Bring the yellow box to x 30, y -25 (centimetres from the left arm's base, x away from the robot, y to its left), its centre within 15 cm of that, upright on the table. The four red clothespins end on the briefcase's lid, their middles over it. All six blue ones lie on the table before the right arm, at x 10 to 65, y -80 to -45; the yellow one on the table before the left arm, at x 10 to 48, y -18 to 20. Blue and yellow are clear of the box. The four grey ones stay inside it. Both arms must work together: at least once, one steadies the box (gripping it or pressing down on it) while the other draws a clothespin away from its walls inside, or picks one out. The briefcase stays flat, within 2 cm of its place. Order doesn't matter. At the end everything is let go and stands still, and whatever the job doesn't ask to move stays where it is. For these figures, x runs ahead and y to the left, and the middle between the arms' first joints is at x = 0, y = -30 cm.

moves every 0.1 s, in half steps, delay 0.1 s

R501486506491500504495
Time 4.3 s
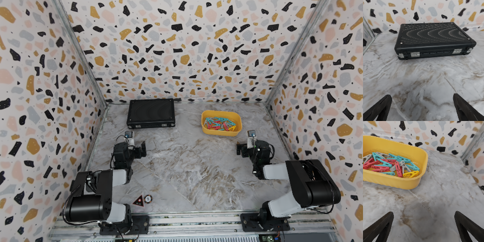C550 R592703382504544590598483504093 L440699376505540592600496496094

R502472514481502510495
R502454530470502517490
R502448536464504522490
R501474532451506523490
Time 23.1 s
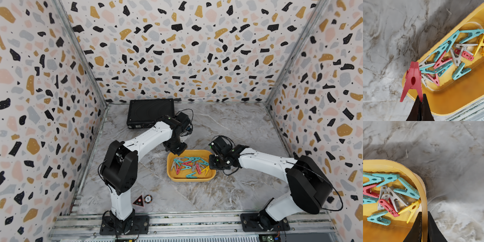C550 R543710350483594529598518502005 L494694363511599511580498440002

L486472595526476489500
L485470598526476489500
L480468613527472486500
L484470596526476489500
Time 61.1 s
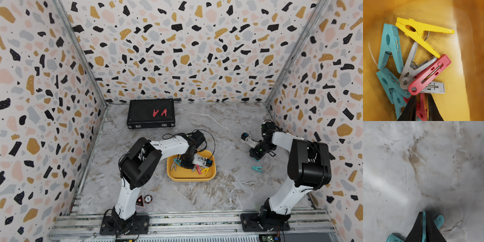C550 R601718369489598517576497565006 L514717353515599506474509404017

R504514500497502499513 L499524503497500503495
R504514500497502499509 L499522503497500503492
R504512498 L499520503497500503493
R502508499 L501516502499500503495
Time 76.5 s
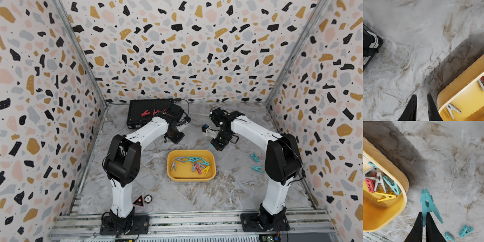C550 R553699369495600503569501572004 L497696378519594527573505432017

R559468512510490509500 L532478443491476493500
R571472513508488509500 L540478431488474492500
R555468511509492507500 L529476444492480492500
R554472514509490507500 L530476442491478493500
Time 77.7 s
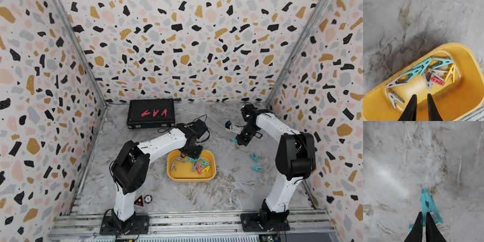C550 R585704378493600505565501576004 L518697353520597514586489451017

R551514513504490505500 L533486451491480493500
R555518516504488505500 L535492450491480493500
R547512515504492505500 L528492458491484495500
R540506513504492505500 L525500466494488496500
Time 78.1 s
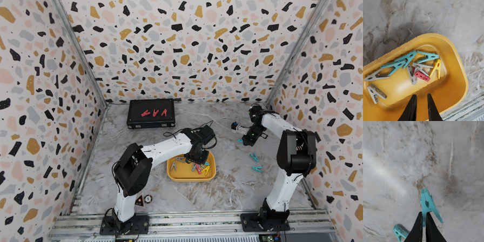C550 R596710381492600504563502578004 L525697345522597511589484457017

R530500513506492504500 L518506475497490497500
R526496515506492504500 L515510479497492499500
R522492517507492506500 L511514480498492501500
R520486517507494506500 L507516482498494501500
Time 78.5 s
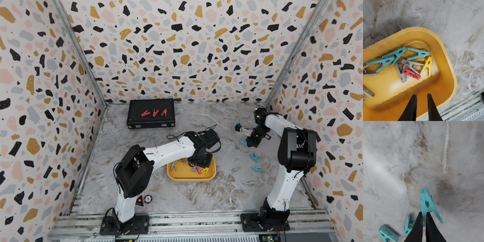C550 R600713382492600503560503580004 L528698343524596511590482460017

R515484515509496505500 L502516484498494501500
R510482513508496503500 L501514487
R509484511506496504500 L503512488
R511486511506498504500 L503510488
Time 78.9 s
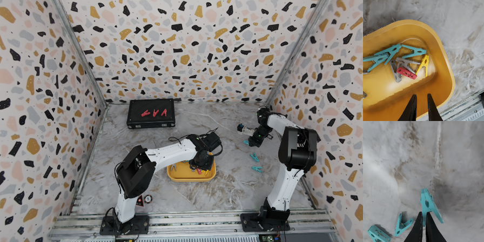C550 R602714383492600504559502580004 L529700341524596511590482461017

R514486512506498504500 L503512488
R508482509506498504500 L498510490
R502478510506498504500 L497508493
R497476508506498504500 L495506493
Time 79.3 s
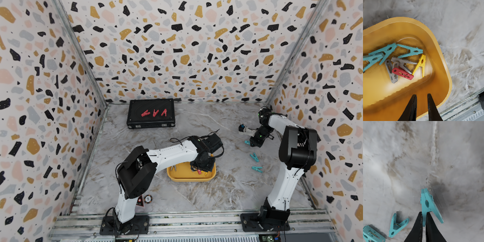C550 R605715383492600503559502581004 L530700341525596511590481461017

R496476506506500504500 L493506494
R496476506506500504500 L493506494
R496476506506500504500 L493506494
R496476506506500504500 L494504496
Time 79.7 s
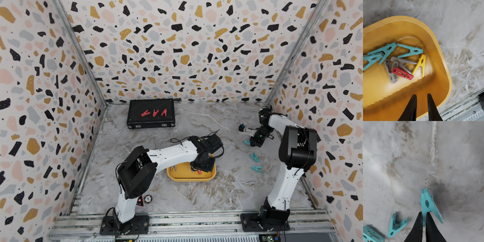C550 R604715384491600504559502581004 L530701340524596511591481462017

R499478503 L495502498
R500482500 L496500500
R500482500
R500484500
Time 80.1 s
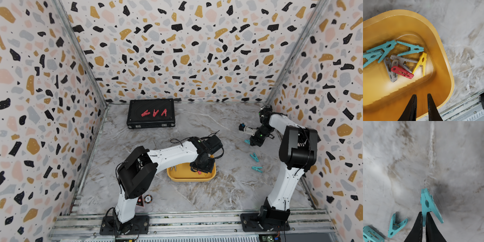C550 R604714384490599505559502581004 L530701340524597510591482462017

R500488500
R500494500
hold
hold
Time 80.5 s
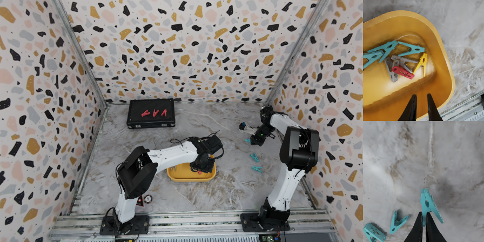C550 R604712384490599506559501581004 L530702340523597511591482462017

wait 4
R500504500 L500500496496494500500
R500508500 L499504494491488499500
R500512500 L501506491489486500500
R500518500 L502508490488486498500
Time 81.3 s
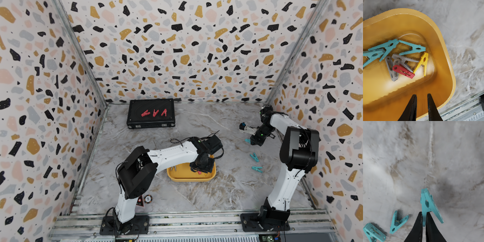C550 R604712384490599506559501581004 L529702339522597510592482466017

R500522500 L508522492488490498500
R499528498 L513538495487494501500
R498532496 L518558497487496501500
R499536492 L522568500487498501500
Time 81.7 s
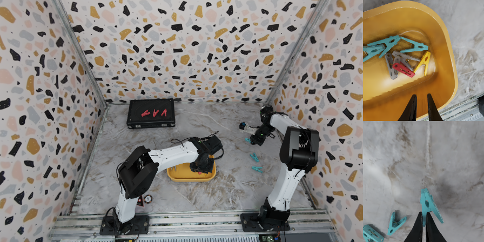C550 R604713385490599508559499581004 L529706339520598507594483471017

R499534492 L522552500491498499500
R499536492494500501500 L522544500492498497500
R499536492494500501500 L520540500492500497500
R499538492494500501500 L517536499492500497500
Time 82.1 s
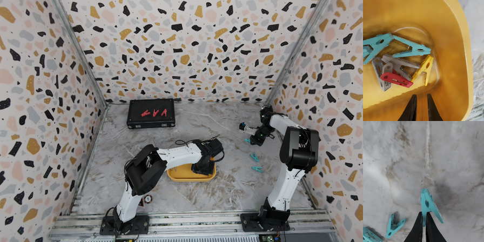C550 R604713386490599509559498581004 L531712339520598505594483472017

R498542490494500501500 L514536498493500499500
R497544488492500501500 L514532498493500499500
R497544488492500501500 L514530498495500498500
R498542490492500501500 L513526499495500498500
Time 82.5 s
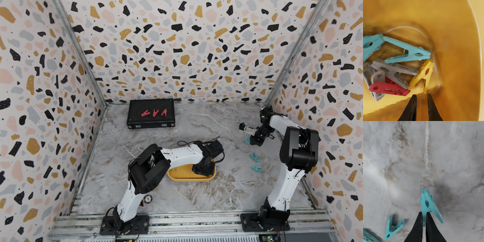C550 R604714386490599510559498581004 L532716339519598504595483472017

R497544488492500501500 L514524498494500496500
R498546486489500500500 L513526499494500496500
R498546486489500500500 L512526497493500499500
R498544486489500500500 L510524498495500498500
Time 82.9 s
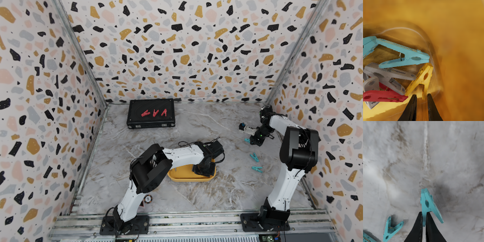C550 R604715386490599510559498581004 L533717340520598503594482472017

R498542486489500500500 L507520497
R498540486490500502514 L508516499495500498495
R498540486489500500513 L507518497495500498495
R496534486492500501509 L505518496494500501492
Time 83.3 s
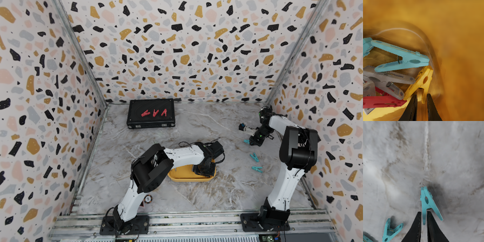C550 R604718385490599507559500581016 L533718340520598503594482472011

R499520492 L505516496496500500494
R501506497 L505516496496500500495
R500502500 L505514496496500500495
L505514496496500500495
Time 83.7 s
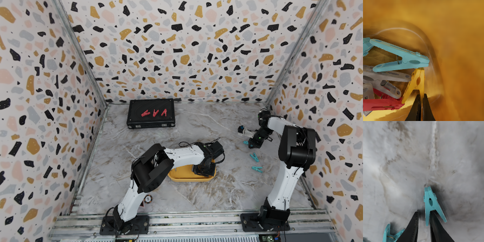C550 R604720384490599506559502581016 L533718340520598503594482472004

L505514496
L505514496
L505514496496500500505
L503514497
L503514497
R500488500 L500500496
R500474500 L496486495
R495444498502498499500 L490454496
R490412496 L482420494
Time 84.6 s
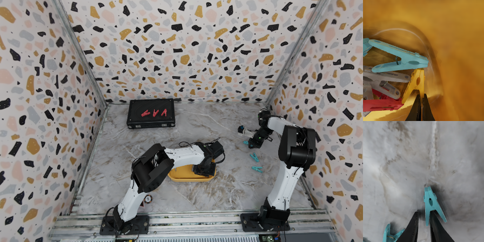C550 R604719383490599504559503581016 L533718339520598502594481473003

R470386491505492496500 L479378496498516501500
R453366485510488493500 L480340500502528499500
R456392484510488493500 L484358504505526496500
R450412475508490492500 L451388508506530498500
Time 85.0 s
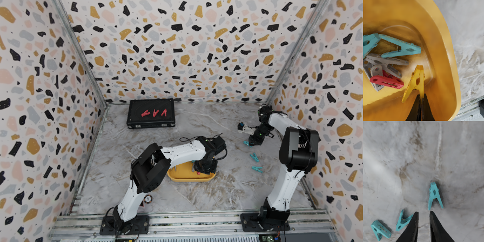C550 R598706382490599506554500584016 L534703340520598499592481466003

R453432472505492491500 L417424505502536506500
R453438470504492490500 L407442507501536506500
R447446466507492491509 L402452509502538504500
R445454463507494491509 L400460505503540501500
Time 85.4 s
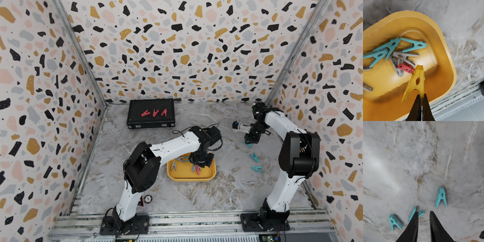C550 R590700379492599507548497588021 L524697342517598495587483454003

R446464460507496491505 L397468507504542500500
R460468472506498493500 L422468505506534498500
R460472473508498492500 L424470506506534498500
R457474475508498492500 L423470507505536496500
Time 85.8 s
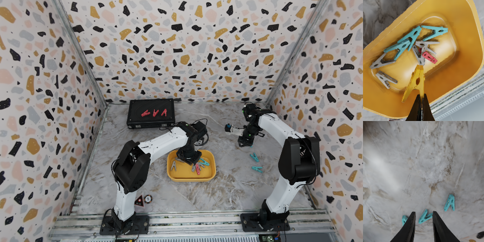C550 R581698374495600507543496590025 L511697344515599492580484442003

R447476468509496492500 L408472509503538497500
R456474479510498493500 L421470508505532496500
R459474480513500495500 L424472506505534496500
R455474482513500495500 L421474503505538496500
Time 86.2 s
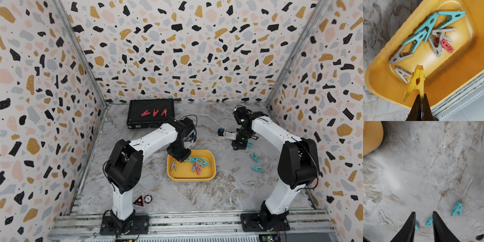C550 R571698369498600507538495592025 L497697348514599490571483431003

R447476477512498493500 L411476505503540497500
R454474483513498495500 L423476502503534497500
R458474483513498495500 L425480502505536496500
R457474481513500495500 L421484499505538496500
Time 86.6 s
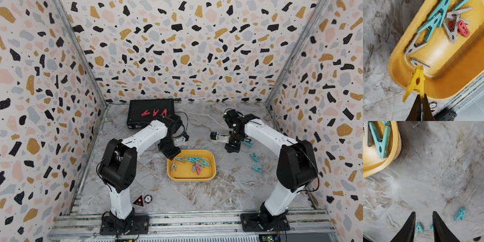C550 R562698365500600508533493594025 L486698351513598488561482422003

R449474478513498495500 L411488501503542497500
R455474482512498497500 L426484501503534497500
R458474483512500497500 L428490500503536497500
R457476481512500497500 L424500500503538497500
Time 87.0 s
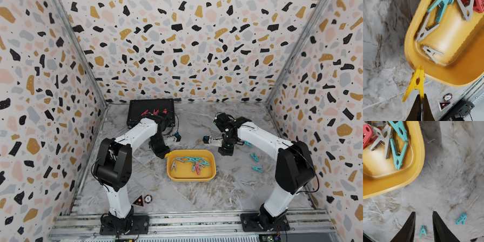C550 R554698361502600509528490595025 L475699354513598485549481415003

R448476479513498495500 L411508501502542499500
R455476482512498497500 L426504501502534499500
R460482487510500498500 L429510502502536499500
R461486490510502498500 L429520502500538500500
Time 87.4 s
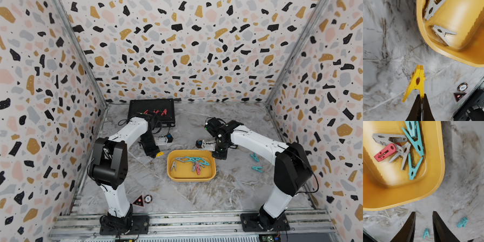C550 R546698356503599511524488597025 L463701356513598485537481409003

R454492489509502496500 L421530503498540501500
R457492492509502496500 L429526502498534501500
R464498498508504499500 L440522502500532500500
R476496504508506499500 L452516499500530500500
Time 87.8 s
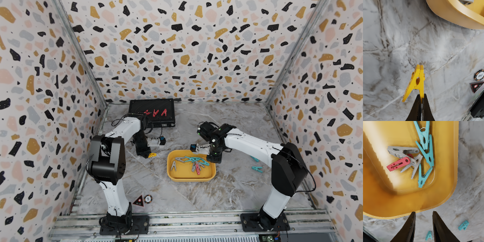C550 R540700352505599511522488597025 L454707358511598482525480405003

R476496506509506501500 L455516497500526500500
R476498506509504501500 L457514496498522501500
R477496508510504502500 L463510494498520501500
R480494509510504502500 L469506494498518501500
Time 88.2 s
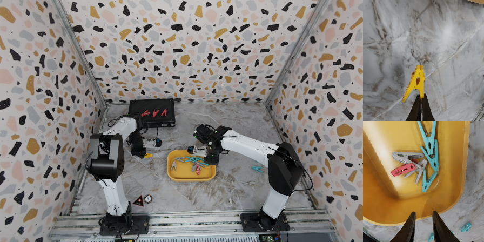C550 R538701351505599512522488597025 L449710359510598481517480404003

R483494507509504501500 L473504492498516501500
R485496506507502501500 L475502491498514501500
R485496506506502499500 L475502491496512502500
R485496506506502499500 L475502491496510502500
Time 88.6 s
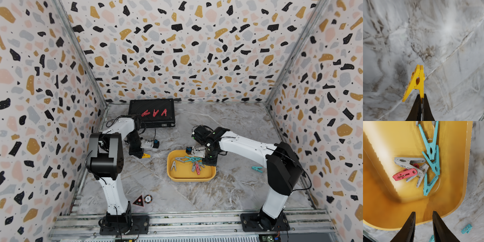C550 R536702351505599512522487597025 L446711359509598481512480403003

R488494507506502499500 L478500490496508502500
R491490508507504501500 L483496490498508501500
R492488512509504501500 L487492490498506501500
R492486512509504501500 L491492489
